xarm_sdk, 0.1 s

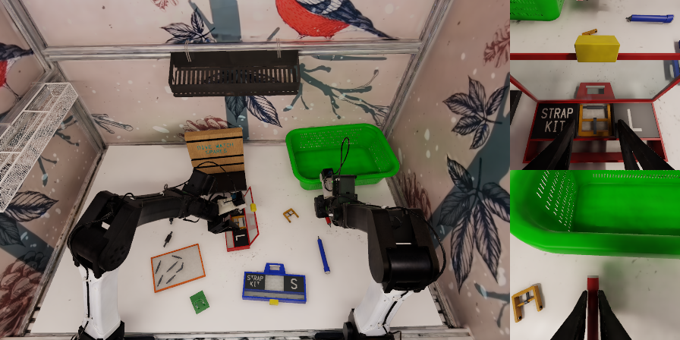R 422 -287 41, 64 11 -76, 14 -99 -2, 13. L 362 8 37, 9 -69 -72, -99 -13 1, 56. Camera -116 -58 876, 63 0 -77, -2 -100 -1
right.set_servo_cartesian([421.6, -287.1, 41.3, -178.4, -40.6, 6.9])
right.set_gripper_position(121)
left.set_servo_cartesian([362.4, 8.4, 37.4, 179.6, -43.9, -82.0])
left.set_gripper_position(533)

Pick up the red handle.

right.set_servo_cartesian([421.6, -287.1, 41.2, -178.4, -40.5, 6.9])
right.set_gripper_position(0)
left.set_servo_cartesian([357.5, 18.3, 86.8, 180.4, -42.0, -80.3])
left.set_gripper_position(486)
